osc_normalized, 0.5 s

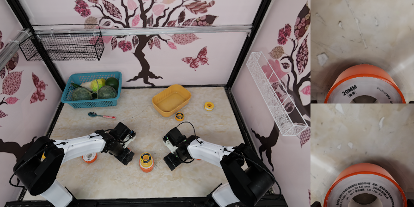R 213 -157 24, 18 13 -97, 56 -83 -1, 88. L 246 109 27, 18 -14 -97, -62 -79 0, 87. Camera -131 -61 875, 64 0 -76, -2 -100 -2

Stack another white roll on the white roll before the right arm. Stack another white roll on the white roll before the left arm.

[-0.001, -0.001, -0.010, 0.001, 0.005, 0.000, -0.99, 0.001, -0.004, -0.008, 0.000, 0.000, 0.000, -1.00]
